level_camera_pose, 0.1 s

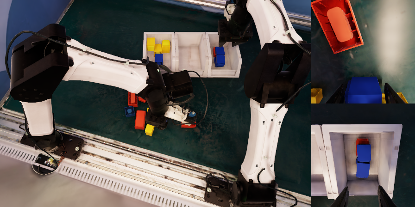R 252 580 523, 1 99 16, 100 -1 -1, 41. L 23 675 269, 16 99 -6, -34 0 -94, 58. Camera 699, -1 90 44, 100 1 0
R563645381501599516600499499041 L506669317516599494466500406058

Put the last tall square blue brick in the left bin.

R563645381501599516600499499040 L507669317517598494466500406018
